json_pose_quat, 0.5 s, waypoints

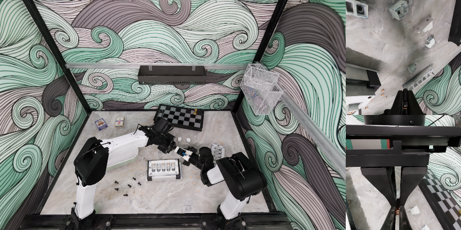R 328 -104 113, 66 73 -20, 71 -50 50, 6. L 347 -82 109, 23 -53 -82, 71 -49 51, 7. Camera -123 -65 854, 69 -1 -72, 0 -100 1
{"right": {"position": [0.328, -0.104, 0.113], "rotation": [0.093, -0.600, -0.493, -0.624], "gripper": 0.006}, "left": {"position": [0.347, -0.082, 0.109], "rotation": [0.304, 0.862, 0.405, -0.011], "gripper": 0.007}}

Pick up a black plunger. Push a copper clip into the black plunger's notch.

{"right": {"position": [0.332, -0.100, 0.110], "rotation": [0.093, -0.602, -0.492, -0.622], "gripper": 0.000}, "left": {"rotation": [0.305, 0.863, 0.403, -0.015], "gripper": 0.000}}
